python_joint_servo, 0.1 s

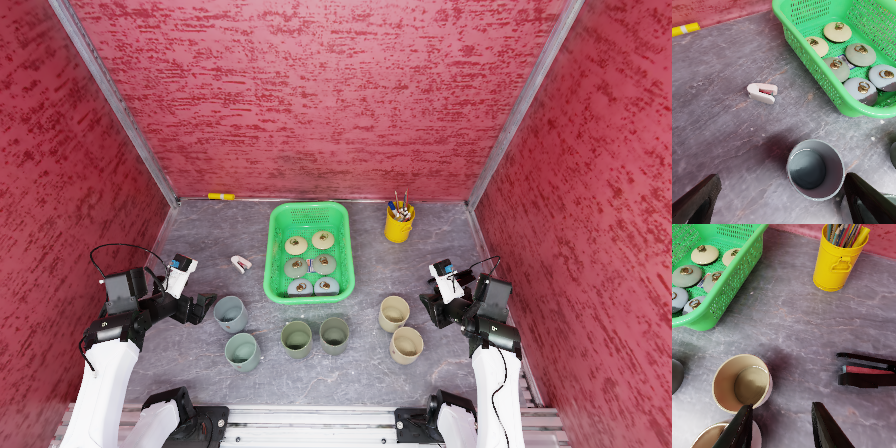R joints -17 51 42 -41 -32 -30, 261 -297 192, 68 33 -65, 43 -90 -1, 37. L joints 16 52 43 -40 30 29, 266 296 190, 68 -32 -66, -41 -91 1, 88. Camera -96 -51 923, 62 0 -78, 1 -100 1
right.servo_j([-0.303, 0.882, 0.733, -0.716, -0.556, -0.529])
right.gripper.move(0.037)
left.servo_j([0.286, 0.900, 0.742, -0.699, 0.517, 0.503])
left.gripper.move(0.088)

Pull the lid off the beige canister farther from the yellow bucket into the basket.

finish()
